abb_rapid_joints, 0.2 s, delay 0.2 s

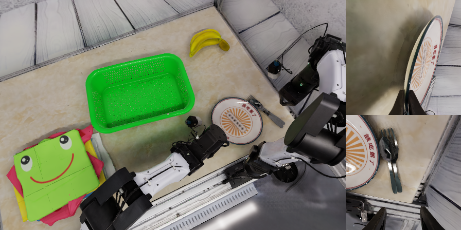R joints -51 84 67 -73 0 -67, 150 -500 122, 0 0 -100, 26 -97 0, 45. L joints -76 126 80 6 -2 -92, 146 -250 35, 22 -73 -65, 18 -62 76, 4. Camera 4 2 809, 34 -15 -93, -42 -91 0
T_ROB_R: MoveAbsJ [-51.5,84.4,67.1,-73.2,0.3,-67.0], vmax, fine, tool0;
T_ROB_R: g_MoveTo 45.2;
T_ROB_L: MoveAbsJ [-75.6,126.0,79.5,6.0,-2.3,-92.1], vmax, fine, tool0;
T_ROB_L: g_MoveTo 4.1;

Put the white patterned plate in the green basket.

T_ROB_R: g_MoveTo 43.9;
T_ROB_L: MoveAbsJ [-75.6,123.5,79.6,7.2,-1.7,-91.4], vmax, fine, tool0;
T_ROB_L: g_MoveTo 0.0;
